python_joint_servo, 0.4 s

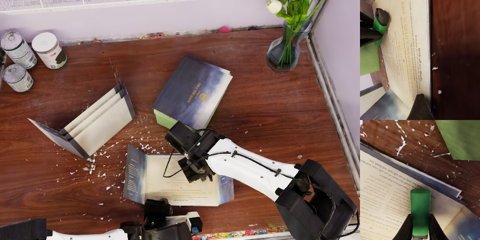R joints 48 110 73 -46 6 17, 263 -42 32, 17 2 -99, 49 -87 7, 23. L joints -78 90 31 -9 -42 29, 164 57 22, 70 -15 -70, -70 8 -71, 0. Camera 9 -6 874, 43 2 -90, 1 -100 -2
right.servo_j([0.834, 1.913, 1.271, -0.803, 0.113, 0.305])
right.gripper.move(0.023)
left.servo_j([-1.355, 1.568, 0.542, -0.153, -0.729, 0.498])
left.gripper.move(0.000)

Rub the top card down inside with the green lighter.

right.servo_j([0.853, 1.893, 1.380, -0.885, 0.109, 0.326])
right.gripper.move(0.000)
left.servo_j([-1.351, 1.549, 0.535, -0.176, -0.683, 0.503])
